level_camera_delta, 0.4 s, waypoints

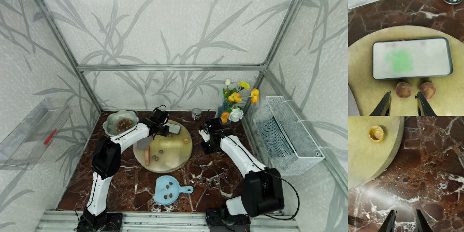R 165 753 423, -13 95 29, 93 1 38, 31. L -82 786 579, 20 83 53, 93 0 -35, 35. Camera 888, -2 75 67, 100 2 0

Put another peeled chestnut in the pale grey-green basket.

R500500500500500500499 L500519500499500500499
